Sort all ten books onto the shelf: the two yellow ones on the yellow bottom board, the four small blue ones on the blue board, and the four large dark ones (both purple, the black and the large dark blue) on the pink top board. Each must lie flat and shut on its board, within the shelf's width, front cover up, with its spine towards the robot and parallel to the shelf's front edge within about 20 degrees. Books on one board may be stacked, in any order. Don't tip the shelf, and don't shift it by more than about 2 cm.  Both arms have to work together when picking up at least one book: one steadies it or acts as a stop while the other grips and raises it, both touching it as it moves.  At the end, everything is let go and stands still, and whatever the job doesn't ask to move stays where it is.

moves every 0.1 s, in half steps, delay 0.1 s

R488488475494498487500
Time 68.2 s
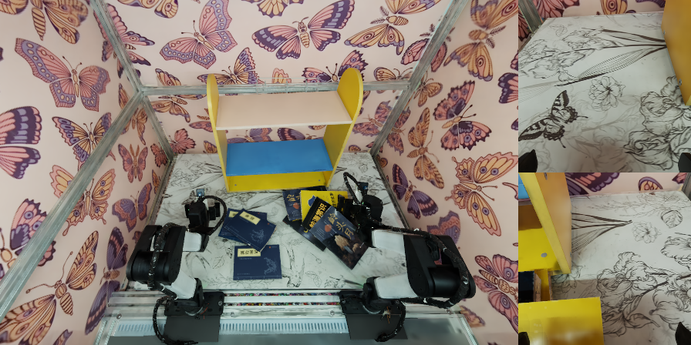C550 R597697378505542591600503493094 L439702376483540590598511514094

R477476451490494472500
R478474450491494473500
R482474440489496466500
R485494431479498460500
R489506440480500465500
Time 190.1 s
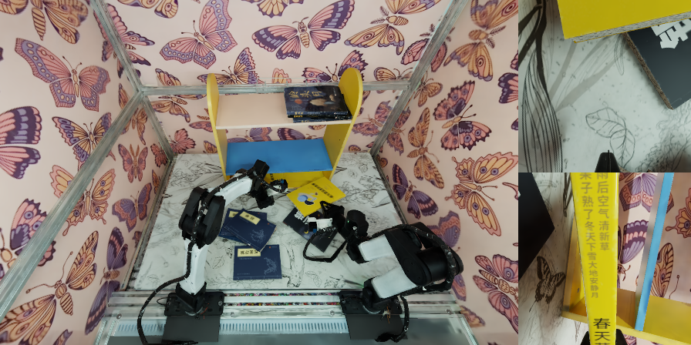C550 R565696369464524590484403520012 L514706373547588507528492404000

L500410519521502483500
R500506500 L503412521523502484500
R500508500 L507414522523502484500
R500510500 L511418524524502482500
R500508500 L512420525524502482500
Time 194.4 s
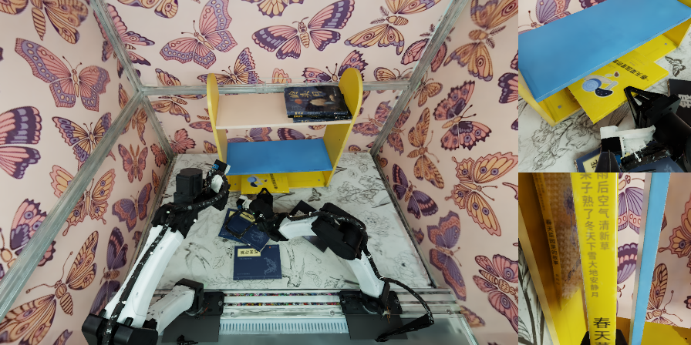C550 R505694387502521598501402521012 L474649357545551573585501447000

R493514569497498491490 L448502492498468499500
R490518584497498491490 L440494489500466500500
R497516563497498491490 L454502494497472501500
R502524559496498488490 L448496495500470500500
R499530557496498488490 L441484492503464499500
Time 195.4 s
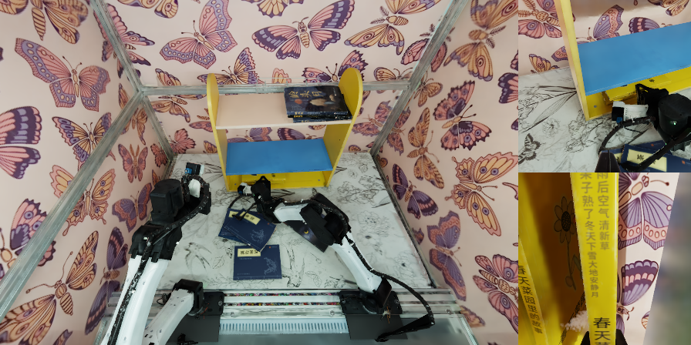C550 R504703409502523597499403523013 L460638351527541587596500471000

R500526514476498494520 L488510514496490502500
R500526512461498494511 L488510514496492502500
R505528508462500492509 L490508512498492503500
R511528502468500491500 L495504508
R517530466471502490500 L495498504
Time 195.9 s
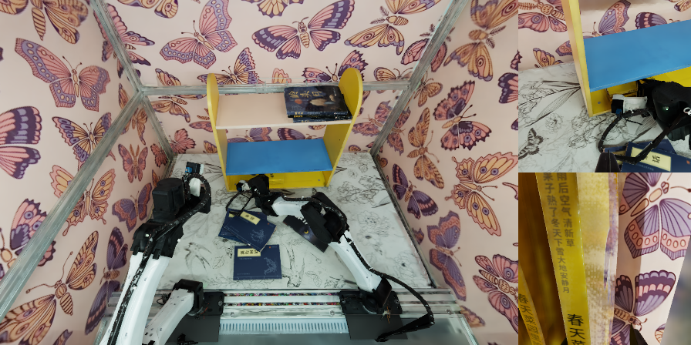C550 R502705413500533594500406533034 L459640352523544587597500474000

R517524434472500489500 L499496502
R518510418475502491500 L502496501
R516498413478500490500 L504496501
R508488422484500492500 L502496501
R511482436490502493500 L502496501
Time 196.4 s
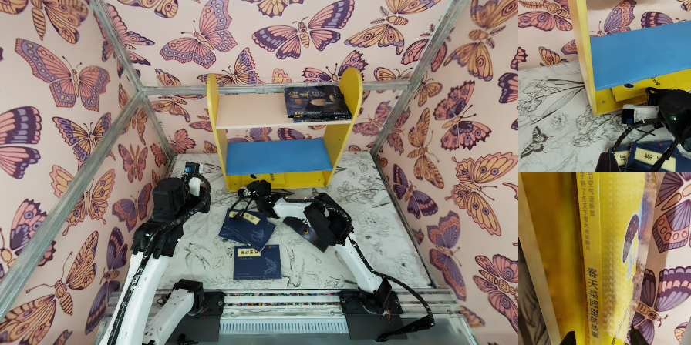C550 R504709403501545589498411545034 L458640352521544587597501476000

R517484449491504492500 L502496501
R524490456492504490500 L502496501
R525492461493504488500
R524492463493504488500
R520490465495504490500
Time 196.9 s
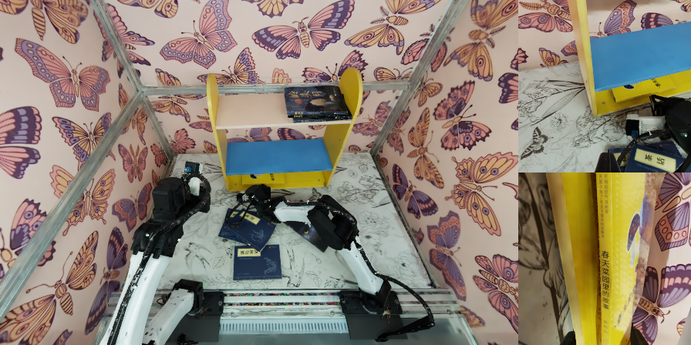C550 R503708396499547588499412547034 L458640352521543588597501476000

R517488466495504490500
R520488465496504488500
R521490471496504488500
R523492476496504488500
R521492483496504488500
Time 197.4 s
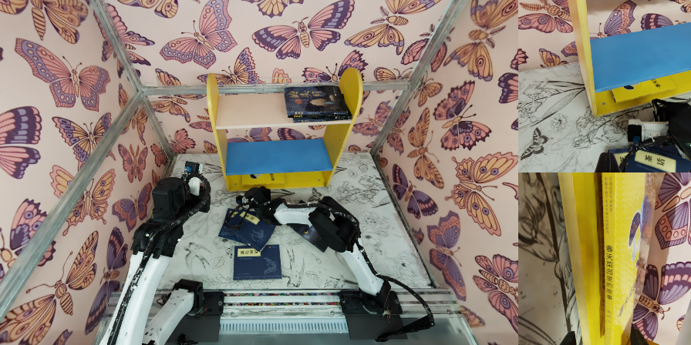C550 R503707393499547588500412547034 L458639352521543588597501476000

R523494484496504488500
R521494483496504488500
R519494486495502490500
R512498489497502491500
R507504493497500493500
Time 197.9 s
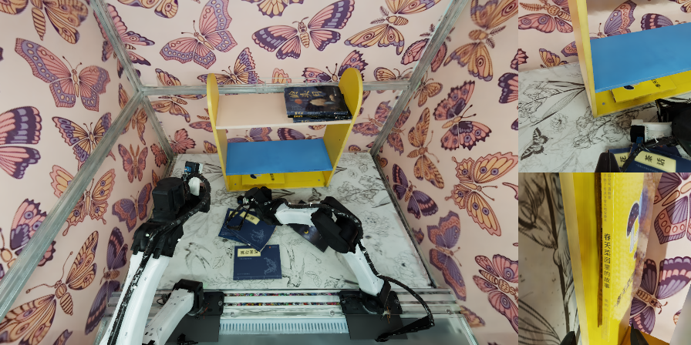C550 R505705391502548588498412548034 L458639352521543588597501476000

R505510496
R501508498
R500504500
hold
hold
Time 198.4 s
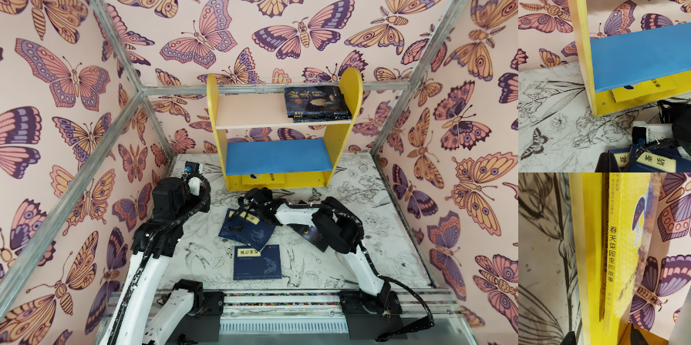C550 R506706391503549587496413549034 L458639352521543588597501476000

R493508500488500511495 L511518490501510513514
R486514500476498522495 L520534480504520524508
R481516497466498533492 L527550473503526535510
R472510496461498541494 L529566471503530543500
R477508495458502542492 L527566470507530545510
R481508492455504543494 L522568474507528548507
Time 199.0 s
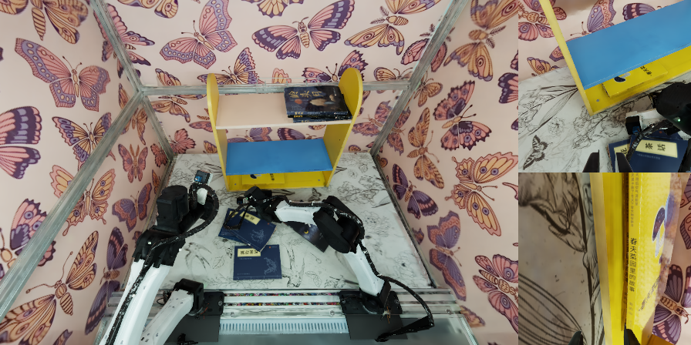C550 R504709389497561579505421561024 L463644348528543586591515462014

R482504484454506541492 L521568475507528548511
R484502477451508542495 L521564475510528547507
R484498473449510541493 L518564476510526547510
R486494470450512539495 L519564474512526548507
R487488468449514538494 L518562476513526546511
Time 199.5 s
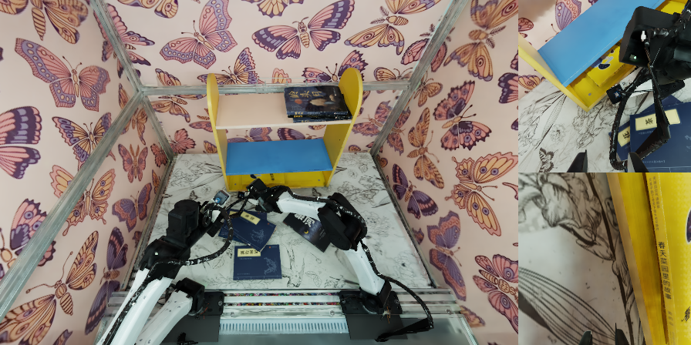C550 R502711385487578561524442578013 L469655341535546581574539446030

R491486463450516537500 L515564477513526546507
R492480461448518535500 L514564478514526545510
R494478458448518535500 L515564477514526545507
R495472456448520533500 L516564475514526545511
R496468455448520533500 L515562477517526544507
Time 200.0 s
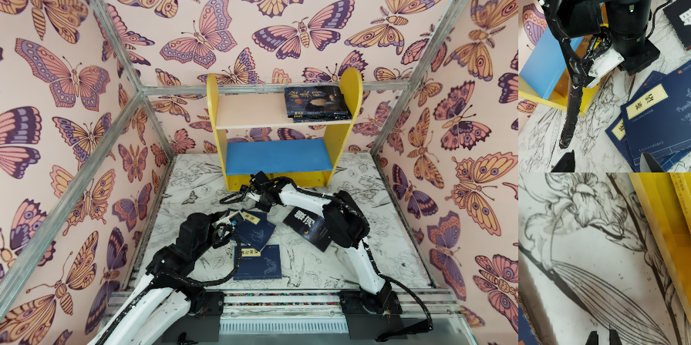C550 R501710379478589540541471587007 L475665335540549577548560436046

R496464455447522530493 L514562478517526544510
R496462452445522529493 L513562480518526543507
R497458450446524527500 L514562478518526543506
R499456447445524526500 L514562478518526543500
R501456443443524525500 L514562478520526542500
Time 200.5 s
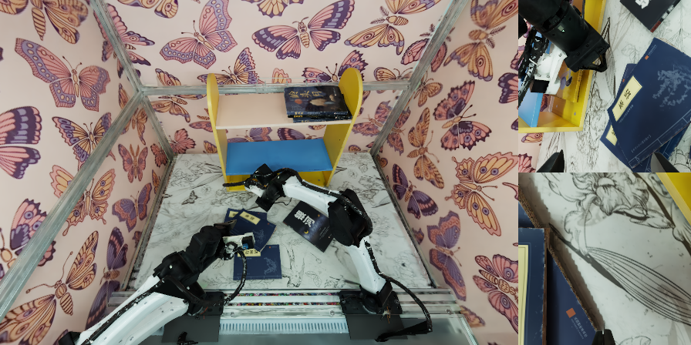C550 R501706373470593521554499584000 L480675329545552573521573435059

R502452446443524525500 L513562480520526542500
R500458460458518520500 L504546491515516531500
R497466472471510515500 L503540492515514529500
R496474481482504512500 L503538492514512526500
R493476488488502511500 L505546489513514528500
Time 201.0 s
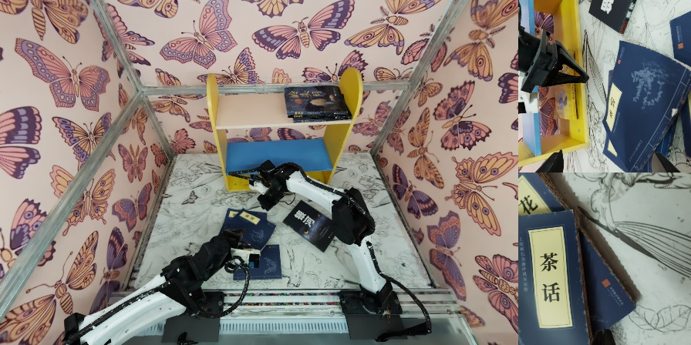C550 R502702366464593502565524573000 L485683324549553569492582443060

R494478491492500509500 L498542492509508523500
R494478494492500509500 L495538497509506520500
R497480498495500508500 L497536498507504519500
R497484501497500505500 L498538496507506519500
R500492500 L496538495505506518500
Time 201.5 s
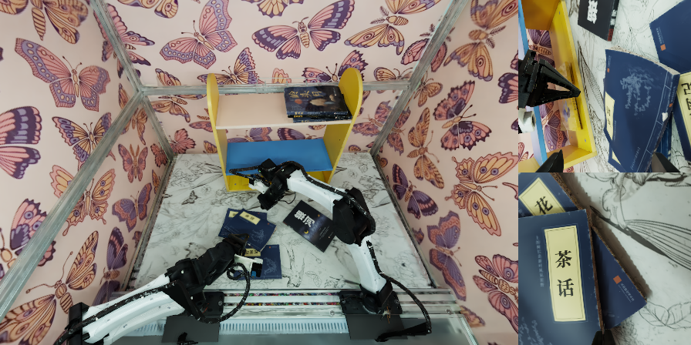C550 R502700365461592498564529571000 L488686322550553568480584449060

L495538497505506518500
R498504499 L496536495505506518500
R500506500 L496534495505504518500
R500506500 L492530497503500514500
R500506500 L487528501501498513500
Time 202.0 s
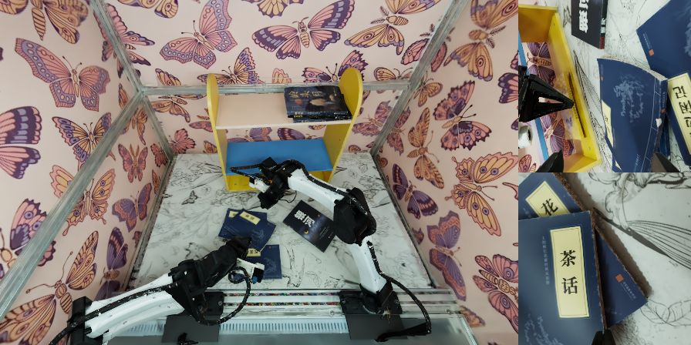C550 R501699365460592498564530571000 L489689321552554566472584453060

R500506500 L486526503501496510500
R500506500 L486526503501496510500
R500504500 L486526503501496510500
R500504500 L489522502499496509500
R500504500 L492512502499496504500
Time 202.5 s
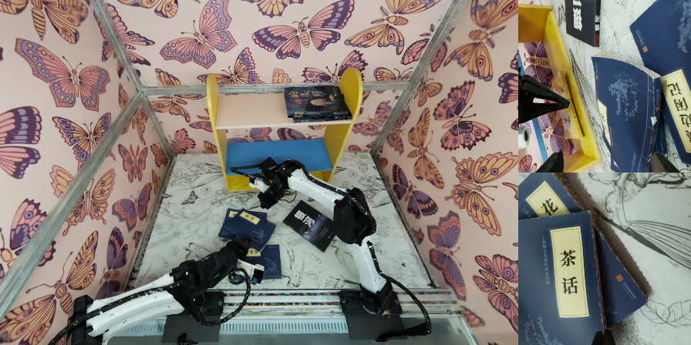C550 R501699365460592498564530571000 L488691321550555567469583454060

R500504500 L494508501
R500504500 L497504501
R502504501
R502504501
R502504501
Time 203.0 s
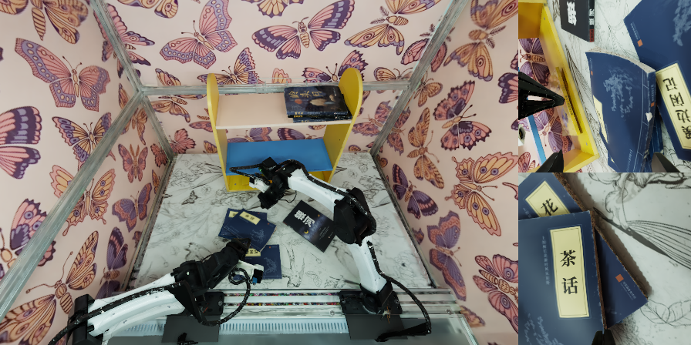C550 R501699365460592498564530571000 L488692321548556568468583454060

R500504500
R500504500
R502504501
R502504501
R500504500
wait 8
R501532503 L502514501
R502562504 L505528503
R502560501 L505530503
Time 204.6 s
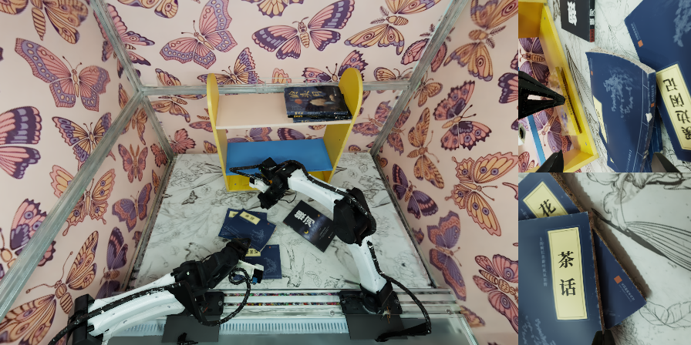C550 R502700365460592498564530571000 L488693321548556568469583454060

R499564504 L507536504
R494568513 L512532508
R495568511 L513538509
R497562508 L515540510
R500540507 L514536512503500495500
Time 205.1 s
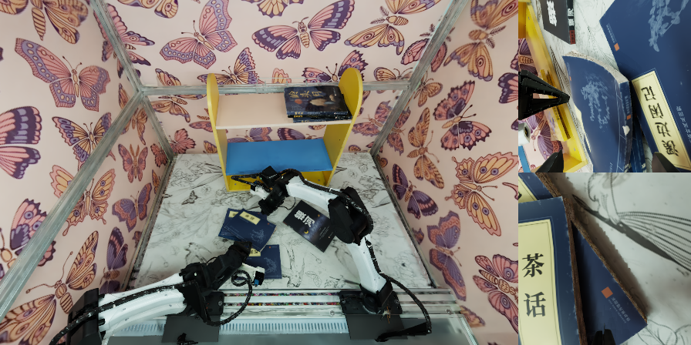C550 R502711364460592498564530570000 L488702321546558567466581452060

R500522507 L516530513504500493500
R498512503 L517522514505500492500
R496510495 L517514514505500492500
R490508482 L516502513507502490500
R484506470 L512496510507502490500
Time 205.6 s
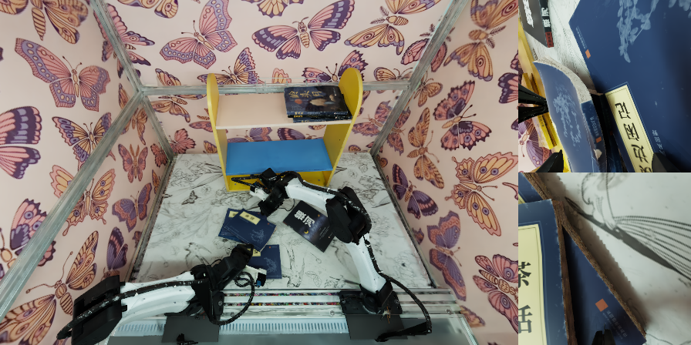C550 R501713365459591499564530571000 L489710322545560567465580451060

R480502465 L509492508505502492500
R476494463 L507496504503502495500
R484494470 L506498509
R492496476 L508500513
R498496482 L515496521
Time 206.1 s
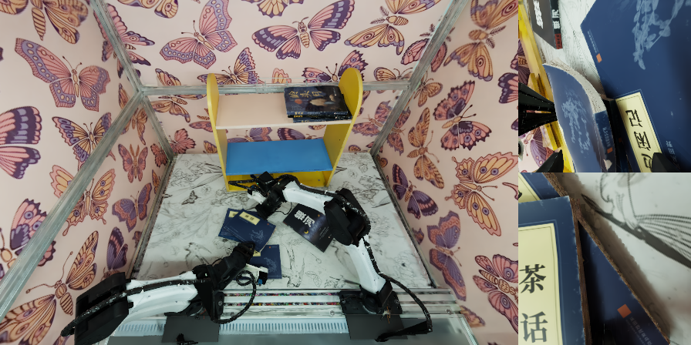C550 R499714362460592499564529571000 L491710324546557568469582453060

R499496483 L523490527
R498496482 L532480535503504495500
R498496482 L535476537504506493500
R499496483 L532476531504506493500
R500496486 L530478524504506493500
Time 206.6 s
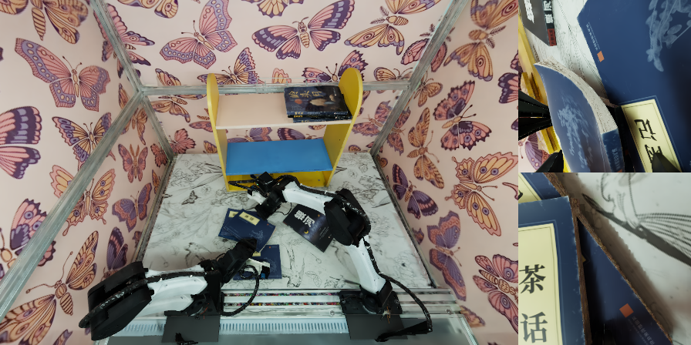C550 R498714362460592500565529570000 L493711329544559568467581451060

R500496488 L522480514504506493500
R502496494 L518480512504504493500
R503498495 L513482509504504493460
R504498498 L512484508505504496460
L511484505505504496460
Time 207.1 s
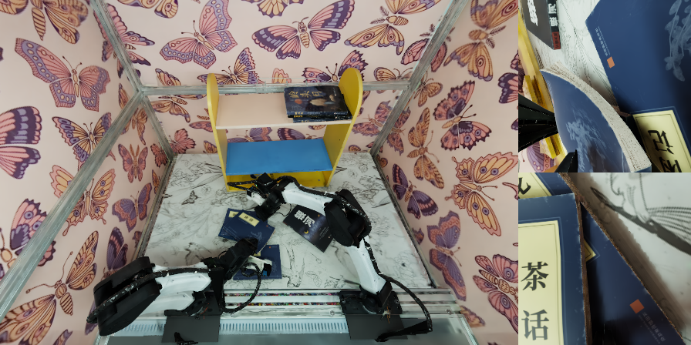C550 R498714360460592499565529571000 L495711330545559567467581451032

L507488504504502498476
R497496493 L496508495498502503481
R492496490497498505500 L476552477485504519490
R494496491 L474546474489502517490
R494496491 L471538471490502515490
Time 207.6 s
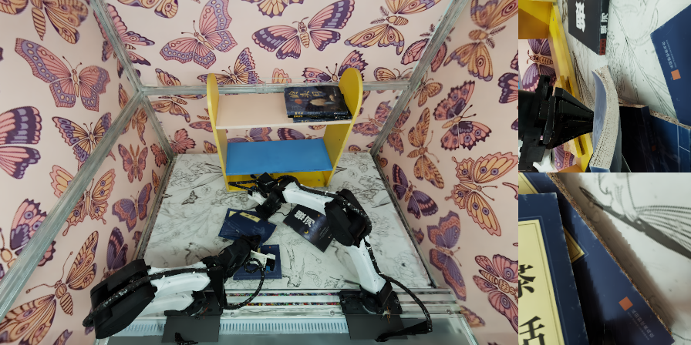C550 R499714361462592500566527570000 L499702333551547572476588459010

R494496494 L471522474493502514490
R497498498 L475504479498502511490
R511464519 L483482489507500504490
R527430539 L489462498518500495490
R549398539508502498500 L492442505530498486490
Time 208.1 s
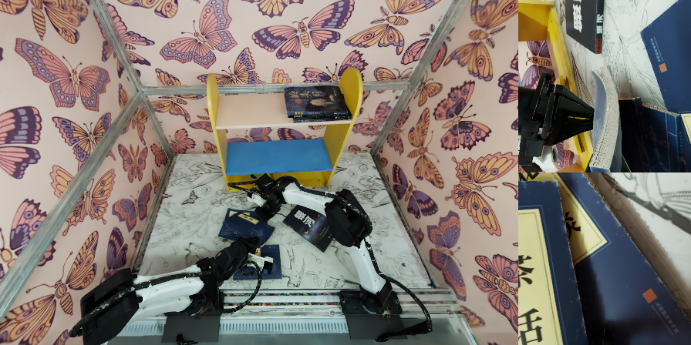C550 R499713357460591494564533570000 L497700330551548571475588459010

R563374532512502500500 L495428508540496479490
R566390519512502500500 L497442508534496481490
R556420513513502499500 L499454509526496486490
R543454511511502498500 L498464511517494489490
R538480511509502494500 L499472509513496492490
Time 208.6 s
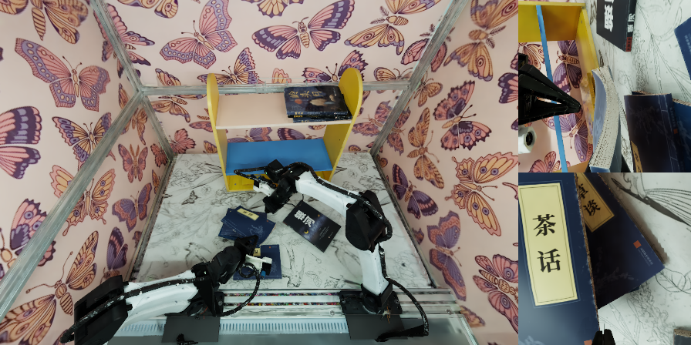C550 R506694357458590494563534570000 L496694330554535576480594471010

R536492514507504493500 L498478506510496492490
R532490521509504494500 L499480504509498494490
R529488526511504498500 L499484504508498495490
R527484527513504499500 L499488502505498496490
R529486526513504499500 L499494502
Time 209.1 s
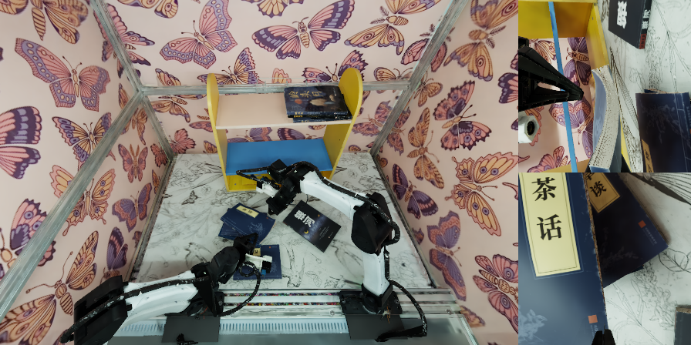C550 R509691353459591492563534570000 L496691331554530579483596475010

R527486527511504498500
R524490530511504498500
R520494532512504496500
R516498534512504496500
R516498534514504497500
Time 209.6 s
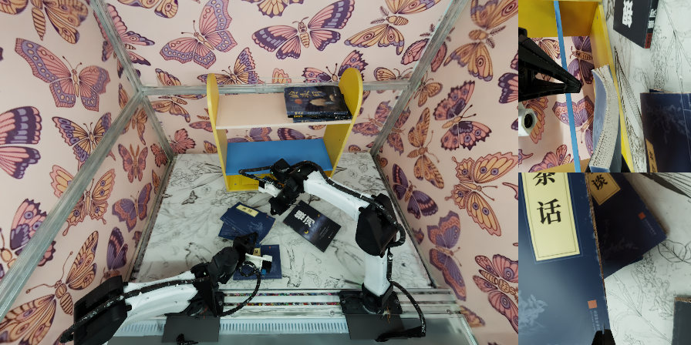C550 R511689352459591492563534570000 L496691332554528579485596477010

R515498536514504497500
R515498536514504497500
R511498534513504499500
R507496529511504498500
R501496520510502499500
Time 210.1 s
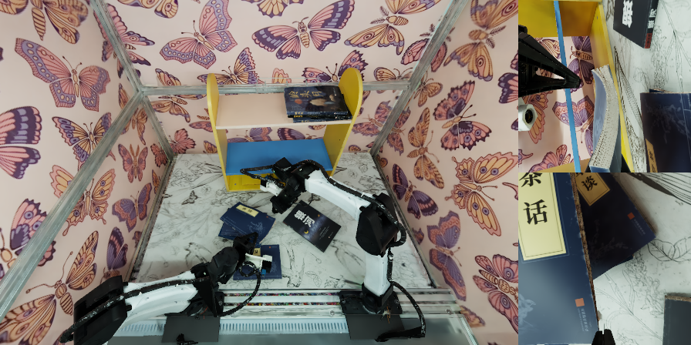C550 R513689354460591495564532570000 L496691332554528579485596477010

R497496512506502502500
R496496507
R496496502
hold
hold
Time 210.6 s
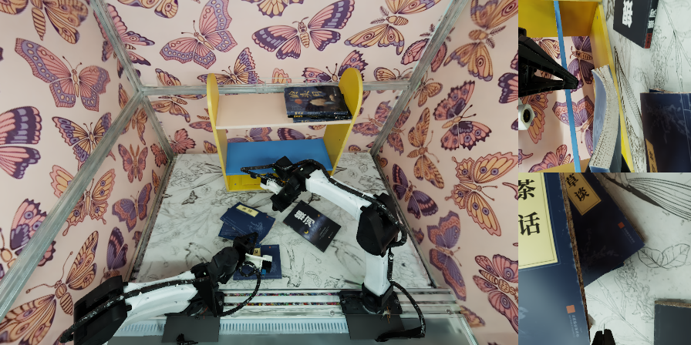C550 R513688356459591499564530571000 L496691332554528579485596477010

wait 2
R529494495498514503500
R558488495498530506500
R555486496498530506500
R558478502502536511500
R558480507504540512500
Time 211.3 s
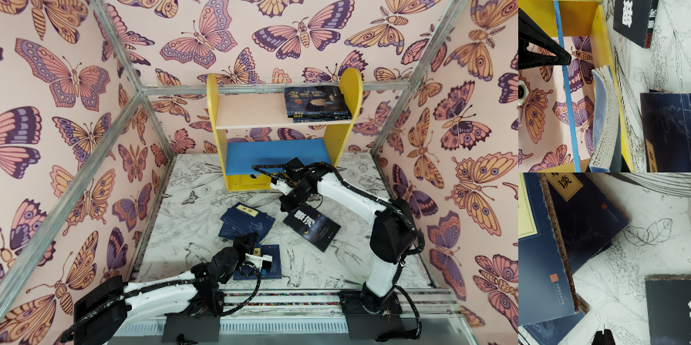C550 R522686355458591503571531563000 L496691332554528579485596477010

R549496501499532509500
R555490507501536510500
R557486508502540511500
R548494503502534508500
R546490506502532508500 L517486518500492500490
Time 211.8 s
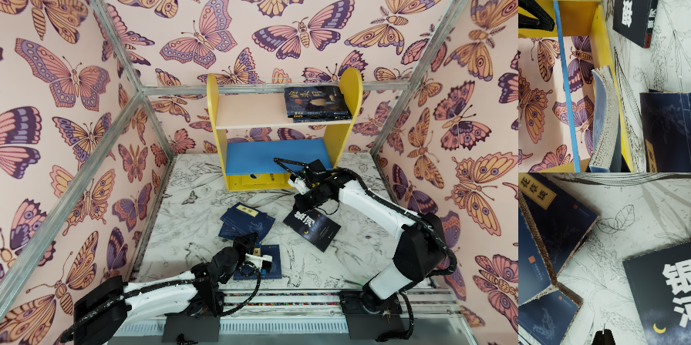C550 R534683354454588515582535546000 L496691332554528579484596476010

R541492510505530508500 L534470539500484500490
R551498507502534508500 L548448558504474498490
R539498506501526506500 L543430555509476489490
R538494508503526507500 L541416558513474484490
R541494510503528507500 L539416561513470484490
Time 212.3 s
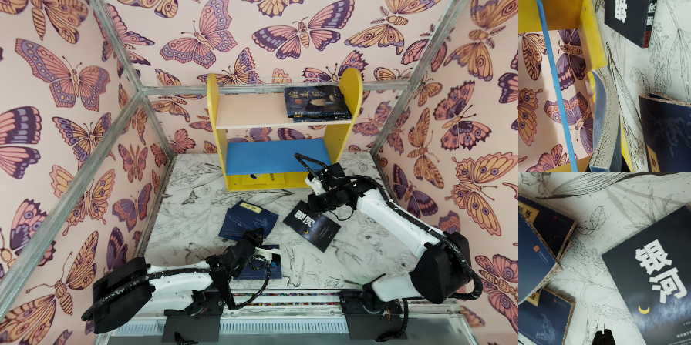C550 R544680353454585526587538532000 L502691337546534582480594472010

R553496506503534507500 L548420569510466488490
R542496506502526504500 L534436553508472491490
R541494507504526505500 L531440551507472493490
R542496508504528505500 L530446553505470496490
R555500507504532505500 L541442562504466498490
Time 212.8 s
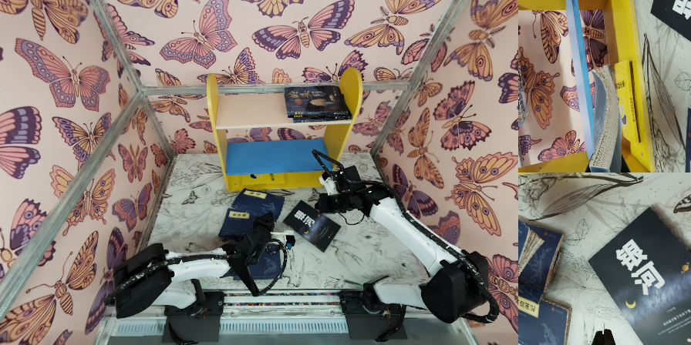C550 R552677353455582535589540519000 L510681347536529589488596474010

R541498507502526504500 L530452549504472498490
R541496510504526505500 L526452548503472499490
R544496510504528505500 L525456550503470502490
R556498506504532505500 L536450559503466502490
R541496507502526504500 L523460546503472502490
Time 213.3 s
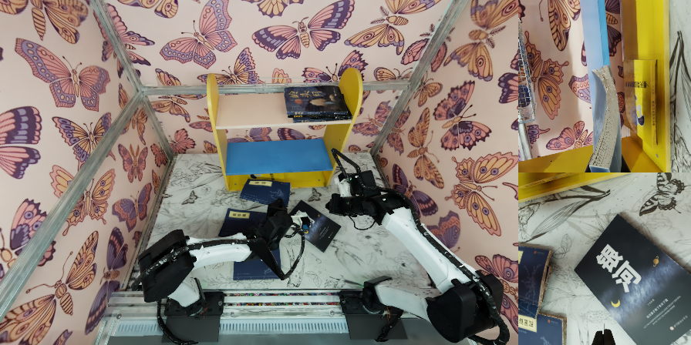C550 R563675352461580546590543503000 L520672358521527594493596474010

R542496508504526505500 L518460545503470502490
R545498508502528504500 L519460548502468504490
R558498507504532505500 L533452560502464504490
R542496508505524503500 L519460544502470504490
R523502508502516501500 L501476553501474506490
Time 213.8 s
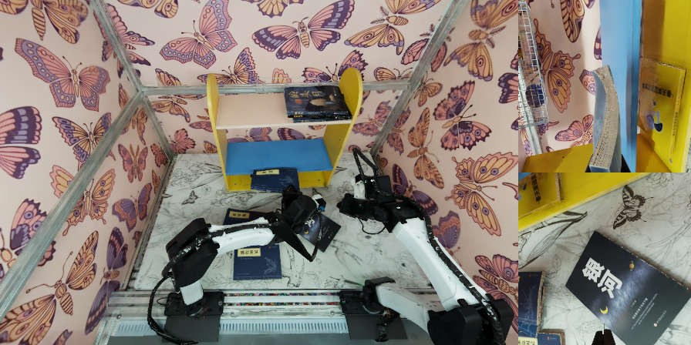C550 R572673352467576556588546489000 L531663368508525596498597475010

R506508509500508500500 L488492566499478509490
R502510511 L491494583500480507490
R501510510 L489498591500484507490
R500506512 L490500589501490506490
R500506512 L493502588499496504490
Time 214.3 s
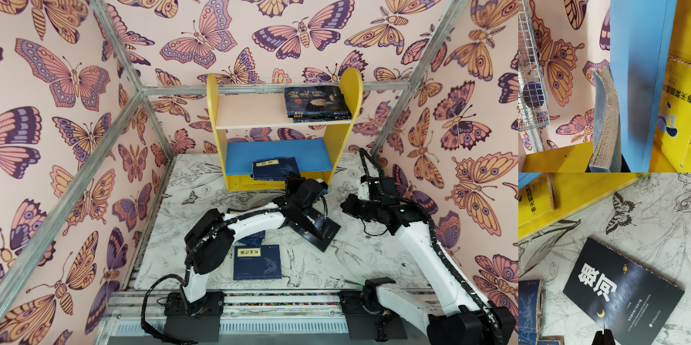C550 R574672352469576558587547485000 L531663382497525597500597475010

R499506509 L497500567
R500506507 L503496569
R501504503 L507494574
L509492589
L502492570
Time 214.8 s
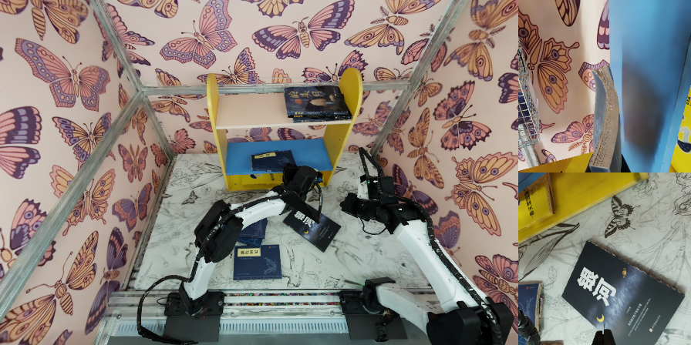C550 R575673353470576558587546484000 L530666397495527596499596473010

L500502569
L505506570
L511502564506504499490
L503516564
L499526559
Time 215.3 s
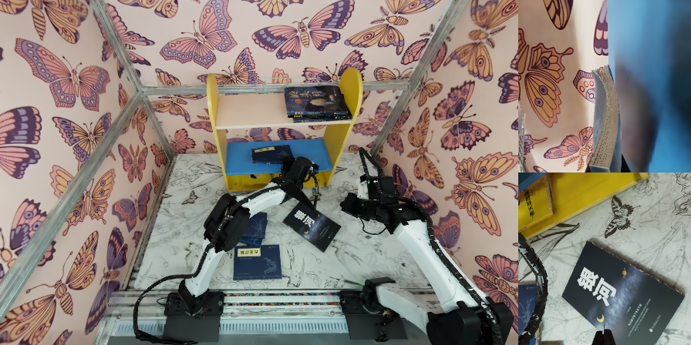C550 R575673353470576558587547484000 L529671410495528596498596472010

L504526548507502497490
L506524538507502497490
L505514525493502496514
L505514522479502499514
L502516518462500499525
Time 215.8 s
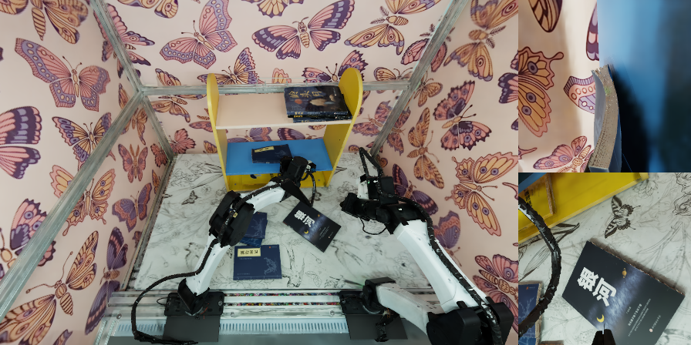C550 R575673353470576558587547484000 L530677417496528596499596472017

L496518514452500500514
L492526502458500502507
L486542488468500505500
L487554454475500510500
L492546428483500508500
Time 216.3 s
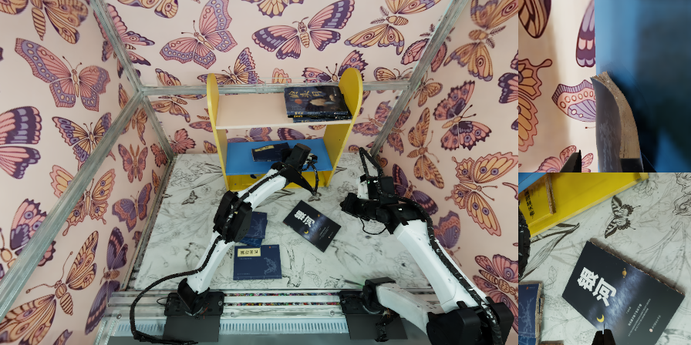C550 R575673353470576558587547484000 L531675419497543590502591458036

L493526412488498507500
L498492422494498501500
L502488432
L493484445
L485480450
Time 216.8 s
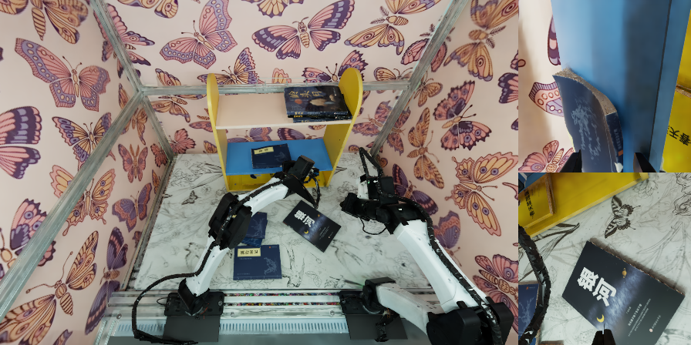C550 R575673353470576558587547484000 L532680406498548588499588452036

L482478457499494502500
L485472464
L485470469
L485470471503494502500
L483474472502494504500
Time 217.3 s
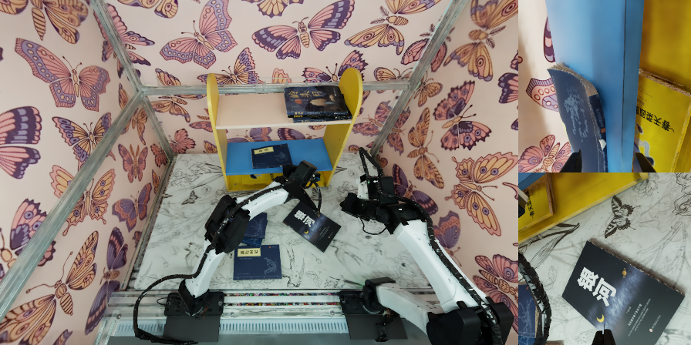C550 R575673353470576558587547484000 L532680400498549587500587451036

L484474473502494504500
L484474473502494501500
L484474477
L482476484
L483478489501494503500
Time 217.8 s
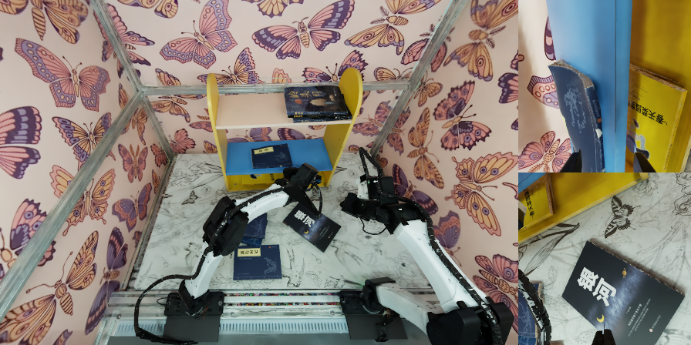C550 R575673353470576558587547484000 L532679397497549587500587451036

L482480491502494504500
L483480489502496504500
L485478490
L488480492
L493486496
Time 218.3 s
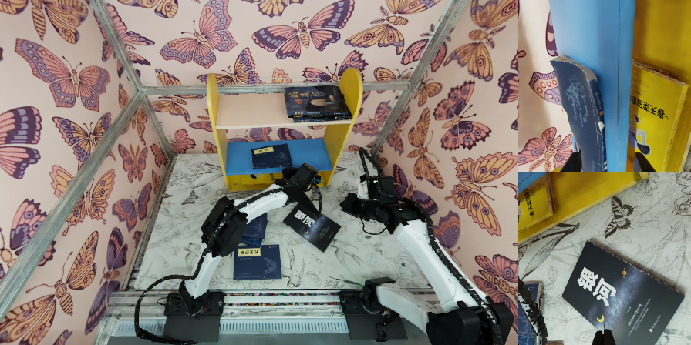C550 R575673353470576558587547484000 L530678396496548588500588452036

L495496497
hold
hold
hold
hold
